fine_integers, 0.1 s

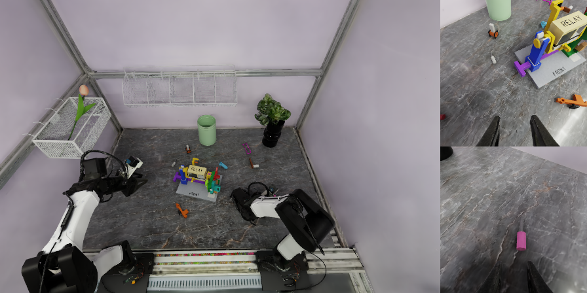R 251 -290 26, 55 -62 -55, -76 -64 -4, 30. L 287 269 172, 55 -52 -65, -69 -73 0, 31. Camera -117 -55 878, 63 -1 -77, -2 -100 0
25053,-29012,2619,22418,-10693,12246,3021,28708,26869,17221,24183,-9646,11174,3128

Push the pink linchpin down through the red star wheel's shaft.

24871,-29634,3258,21452,-10750,12413,3030,28640,27702,18180,24513,-8865,11787,3220
